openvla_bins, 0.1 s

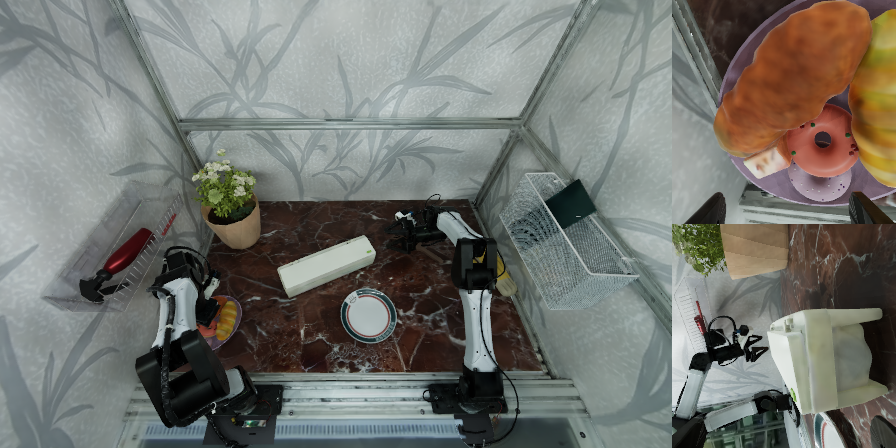R 187 53 980, -98 16 13, 20 63 75, 92. L -406 269 808, -28 60 75, 93 38 5, 69. Camera 898, 0 -63 -77

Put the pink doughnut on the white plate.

128 128 128 128 128 128 255 128 128 128 128 128 128 187
